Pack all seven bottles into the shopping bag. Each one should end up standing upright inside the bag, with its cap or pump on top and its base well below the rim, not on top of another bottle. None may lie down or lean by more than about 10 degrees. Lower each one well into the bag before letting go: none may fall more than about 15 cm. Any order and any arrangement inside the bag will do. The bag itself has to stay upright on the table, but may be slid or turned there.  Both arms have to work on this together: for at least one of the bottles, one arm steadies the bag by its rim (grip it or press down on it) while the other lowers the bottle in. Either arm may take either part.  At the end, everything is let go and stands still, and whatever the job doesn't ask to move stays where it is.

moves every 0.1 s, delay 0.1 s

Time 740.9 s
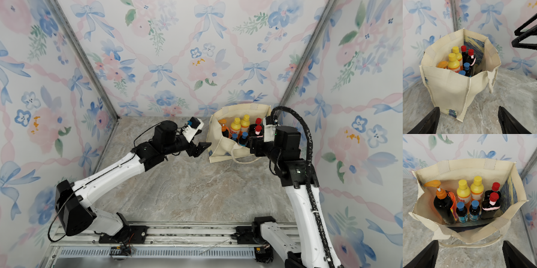C551 R562635355495552586600498507074 L507639360582530548551500414075

hold
hold
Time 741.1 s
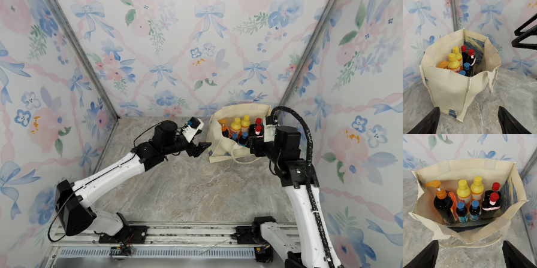C551 R562635355495552586600498507074 L507639360582530548551500414075

done
